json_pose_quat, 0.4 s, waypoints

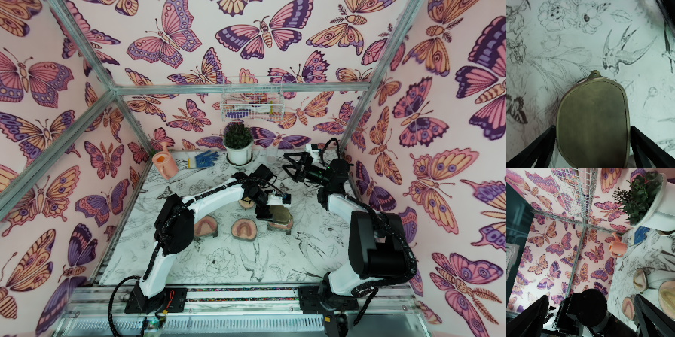R 411 -175 277, 48 87 7, 24 -6 -97, 95. L 293 -137 93, -14 -58 -80, -97 23 1, 83. Camera -49 -48 798, 64 0 -77, -1 -100 -1
{"right": {"position": [0.411, -0.175, 0.277], "rotation": [0.681, -0.676, 0.090, -0.266], "gripper": 0.095}, "left": {"position": [0.293, -0.137, 0.093], "rotation": [0.249, 0.591, -0.743, 0.194], "gripper": 0.083}}

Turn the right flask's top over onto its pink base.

{"right": {"position": [0.411, -0.175, 0.278]}, "left": {"position": [0.290, -0.149, 0.070], "rotation": [0.229, 0.612, -0.731, 0.195], "gripper": 0.060}}
